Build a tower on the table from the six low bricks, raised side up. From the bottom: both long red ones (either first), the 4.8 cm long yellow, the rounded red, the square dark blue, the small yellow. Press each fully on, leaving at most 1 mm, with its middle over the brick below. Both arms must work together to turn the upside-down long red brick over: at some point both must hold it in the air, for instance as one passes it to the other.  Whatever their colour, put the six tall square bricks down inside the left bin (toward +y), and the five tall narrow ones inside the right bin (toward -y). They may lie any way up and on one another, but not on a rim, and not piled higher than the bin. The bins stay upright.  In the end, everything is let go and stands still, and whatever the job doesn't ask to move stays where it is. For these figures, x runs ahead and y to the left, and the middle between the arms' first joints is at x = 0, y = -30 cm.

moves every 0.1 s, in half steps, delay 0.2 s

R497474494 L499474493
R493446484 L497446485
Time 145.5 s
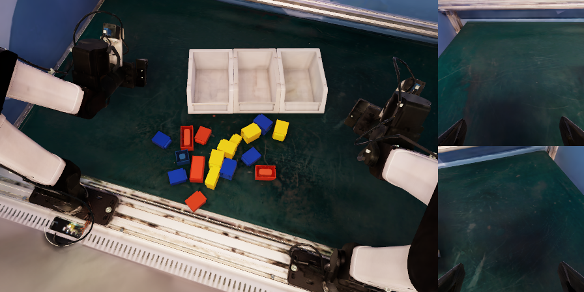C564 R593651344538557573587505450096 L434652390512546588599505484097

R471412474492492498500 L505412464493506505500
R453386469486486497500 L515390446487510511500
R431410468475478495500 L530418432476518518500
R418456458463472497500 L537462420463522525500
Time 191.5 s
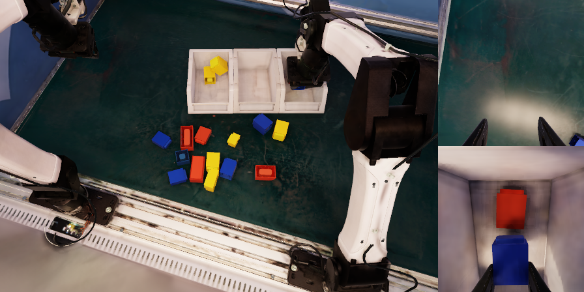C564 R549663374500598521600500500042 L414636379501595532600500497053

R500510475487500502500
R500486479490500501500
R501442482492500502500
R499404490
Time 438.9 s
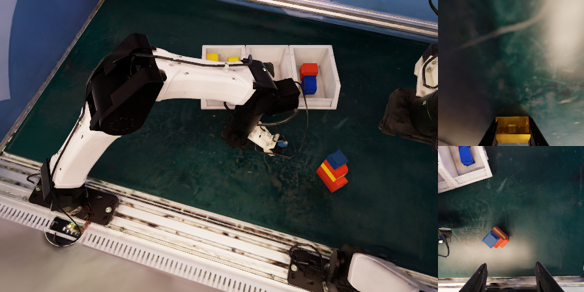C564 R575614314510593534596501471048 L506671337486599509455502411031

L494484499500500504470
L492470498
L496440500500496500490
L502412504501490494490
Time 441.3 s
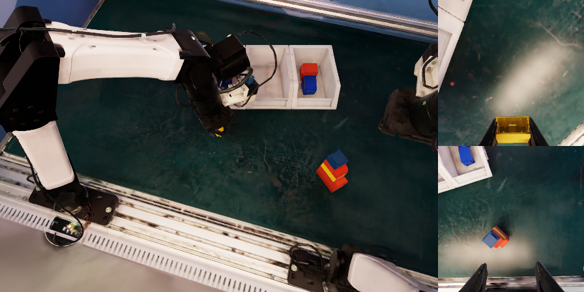C564 R575614314510593534596501471048 L496654337524597495551482416031

L513460514479450468490
L511460513477450468490
L513458514477452468490
L513458514475452467490
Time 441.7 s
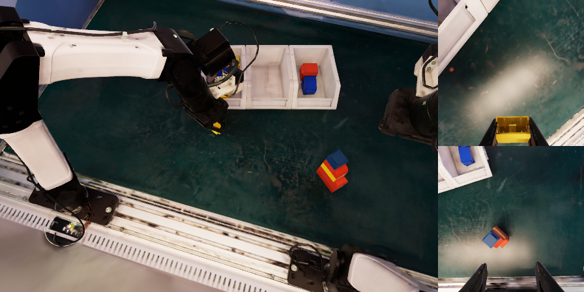C564 R575614314510593534596501471048 L494652337534593491568469433031

L513458514475454467490
L511458513472454468490
L513456514472456468490
L513454514470456467490
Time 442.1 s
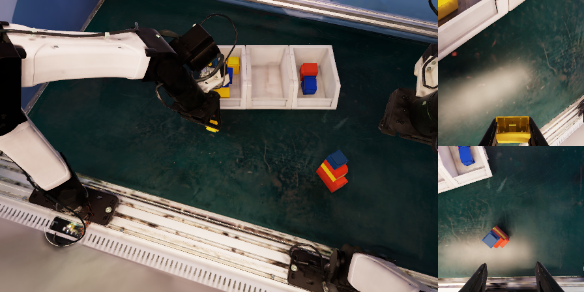C564 R575614314510593534596501471048 L492650337545589488578455456031

L511454513469458469490
L511454513469460469490
L511454513467460470490
R473506507504498505500 L509454512467462470490
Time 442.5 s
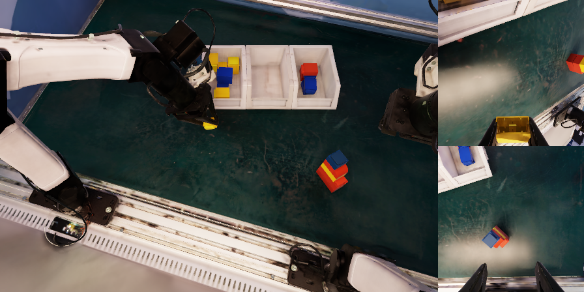C564 R575614314510593534596501471048 L491648338555583486580444482031

R444512517508498509500 L506454513465462469490
R422516524513496514500 L509454512468468471490
R414510529520500518500 L511456513472472472490
R416506530522502517500 L512456511475476474490
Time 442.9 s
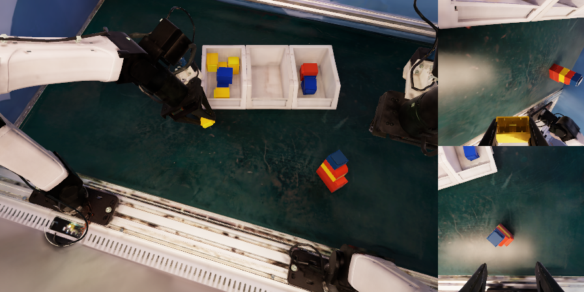C564 R568618314505594533596504474048 L489646339564575484577437509031

R439498527520504514500 L512460511484484479490
R438496529519506515500 L510460510484484479490
R432498530521506516500 L509460512482484478490
R416504530521502519500 L505462512481482477490
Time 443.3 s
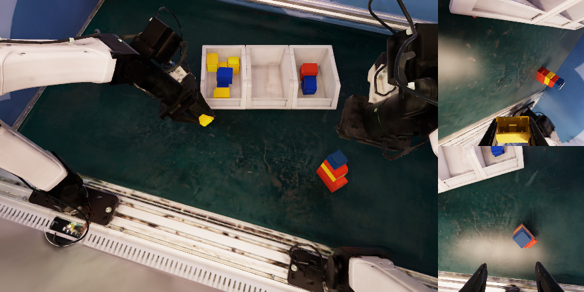C564 R556620317499593537596511475048 L489645339569570482572436525031

R437498526519504515500 L506464510486486480490
R438494529521506516493 L507462508484486479490
R431494532521504519493 L508460509482486478490
R415500532521502519500 L505460512481484477490
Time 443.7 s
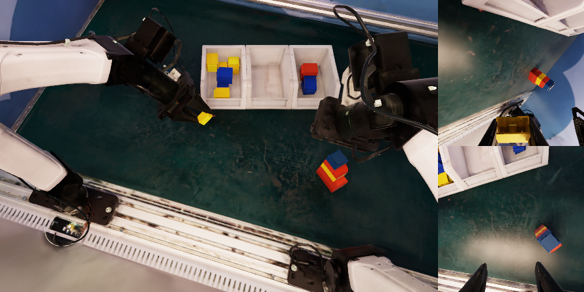C564 R545623318492591541595519477046 L488644339573566481567436538031

R437494531519504515500 L506462510484488479490
R435494534521506516500 L506460510484488479490
R431498537521506516500 L506460510482486478490
R415506537520502518500 L502460508478484478490
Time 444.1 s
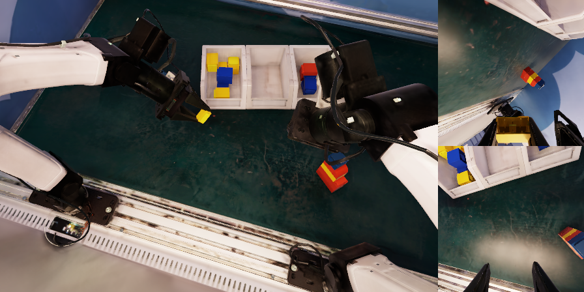C564 R534625320484588545594527480042 L487643340577561480561439550031

R435498534519504515500 L504462509483488481490
R435494537520506518500 L504460509484490479490
R428494537521506519500 L506458510482490478490
R414500538523504520500 L501460510478488478490
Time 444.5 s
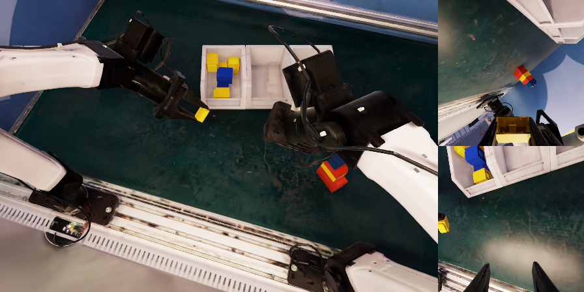C564 R522629322478585548592534482042 L486641340581556480555443562031

R432496535521504516500 L504462509483490481490
R432492539521504519500 L503468506483492481490
R426488541523504520500 L503472506481492480490
R411494539522502522500 L501476507480490479490
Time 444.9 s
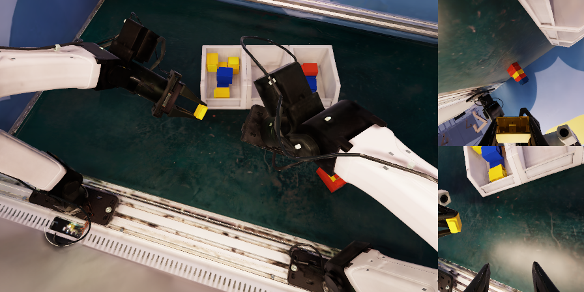C564 R512632324472582551590541484042 L486640340584551480548449571031

R428492533520504518500 L502476508485492482490
R436488535520504518500 L505488507491496483490
R442484536521506519500 L507498508497498485490
R442486534520504518500 L505508507499500486490
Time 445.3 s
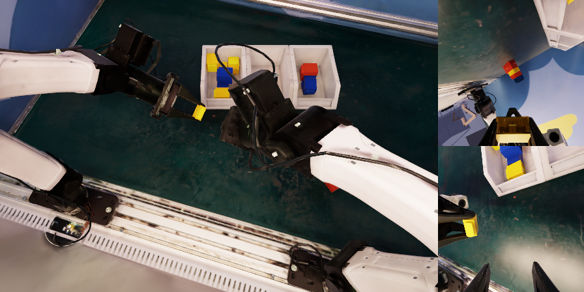C564 R501635326467578553587547487042 L485641340586546479542455579031

R446488529519502515500 L506512510498500487490
R455484527517502514500 L506504513501500487490
R465480526516504512500 L506496513502500488490
R473484524513504510500 L506494510502502488490
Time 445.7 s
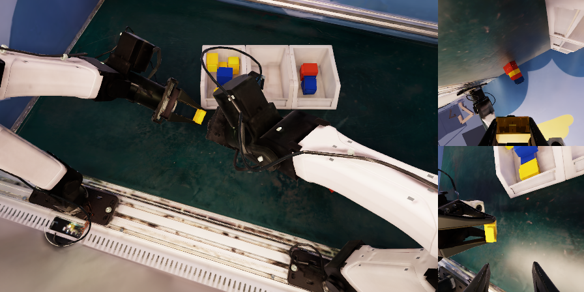C564 R494637328463574556585551489042 L485646340587544479541457581031

R477488524512504507500 L505494507501502489490
R480490523512502507500 L503498506500502491490
R480490523510502506500 L502500504500502491490
R478490522510502506500 L502500504500502491490
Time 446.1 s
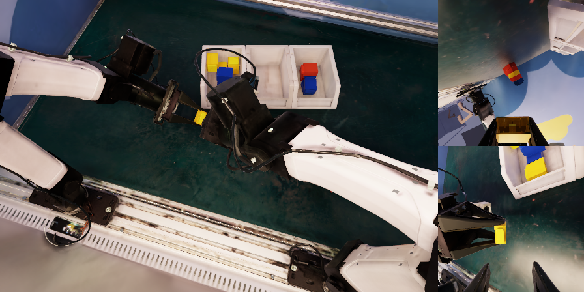C564 R491639330462573557584552488042 L485648340588544479541457581031

R480490519510502506500 L501498505500502491490
R483484518510502506500 L503492506500502491490
R486478517512502507500 L505486507503502490490
R487476515510502506500 L505484507503502490490
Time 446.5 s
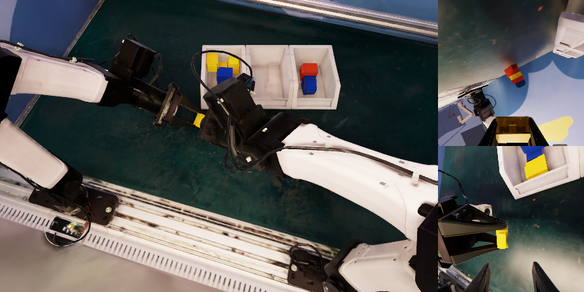C564 R490641331462574556584552488042 L484650340587544479541458581031

R488478514511502504500 L505484507503502490490
R489478515511502504500 L503486506503502490490
R490480513509500505500 L503488506502502492490
R493484512507500504500 L502492504
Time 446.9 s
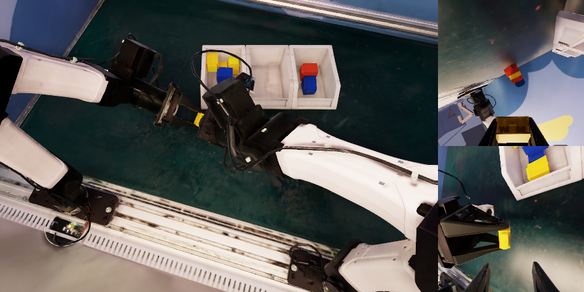C564 R490640331462572558584553489042 L485649340588542479540456580031

R495488509 L502496501
R497492505
R498494503
R499496502
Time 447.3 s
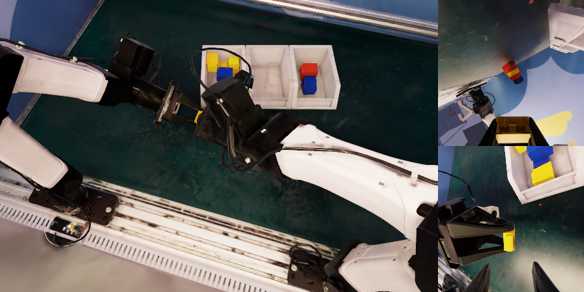C564 R489639332461570560583555490042 L485648341589540478540455580031

R499496502
R499496502
R499496502
hold
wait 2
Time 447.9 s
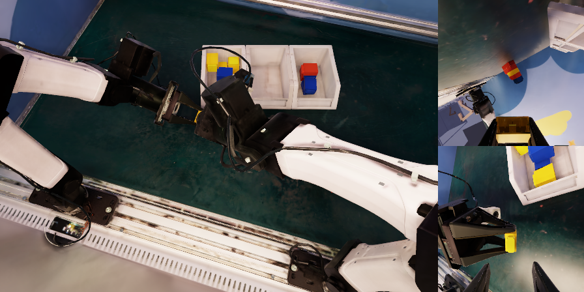C564 R489638333461569560583555490042 L485648341589540478540455580031

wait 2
R492514509497504494492
R486526517494506487492
R488526516494506487495
R495530509494506490500
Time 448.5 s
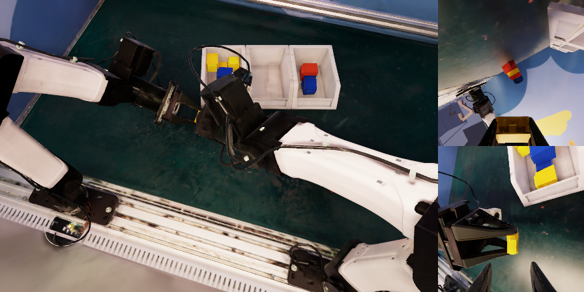C564 R487639335462570561584554490035 L485648341589540478540455580031

R503528506495506493500
R501528510496506495500
R499526511497504498500
R500518512
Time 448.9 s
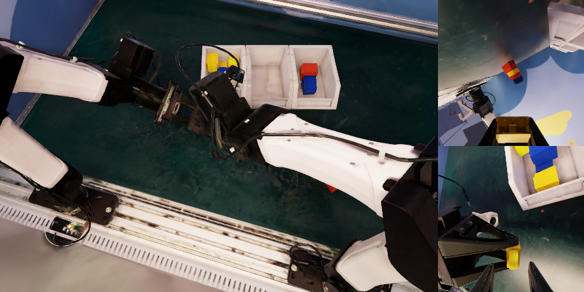C564 R486643337466573560586550488034 L485648341589540478540455580031

R498512512
R495510513
R492510514
R495508513
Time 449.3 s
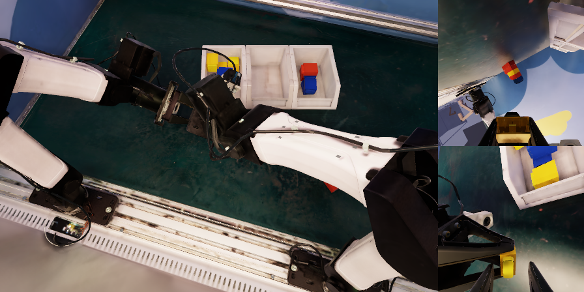C564 R485646338467574559586549487034 L485648341589540478540455580031

R497504510
R501500507
R501498505
R501500505
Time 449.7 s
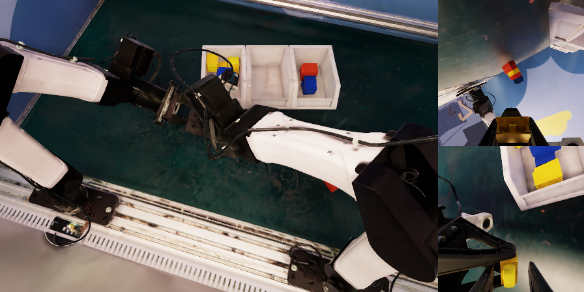C564 R484647339467574559586549487034 L485648340589540478540455580031

R502500504
R502502504
R501502503500502500466
R500502500500502500466
